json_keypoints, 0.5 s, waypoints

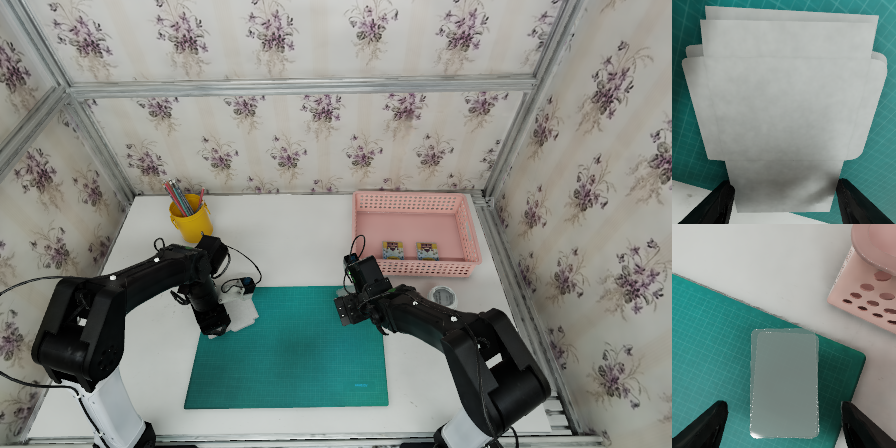R 336 -132 49, 50 20 -84, 38 -92 1, 78. L 305 219 23, -4 0 -100, -87 -49 3, 68. Camera -115 -77 881, 64 0 -76, -1 -100 0
{"right": {"points": [275.5, -155.5, 149.8, 317.0, -86.3, 48.3, 354.4, -177.3, 49.2]}, "left": {"points": [309.4, 218.8, 143.1, 266.7, 197.1, 24.6, 343.5, 240.3, 21.8]}}

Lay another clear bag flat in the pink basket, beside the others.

{"right": {"points": [285.4, -153.2, 133.7, 325.4, -81.3, 33.2, 365.8, -172.1, 33.4]}, "left": {"points": [310.9, 218.5, 153.1, 272.3, 196.6, 33.8, 346.1, 238.3, 32.4]}}
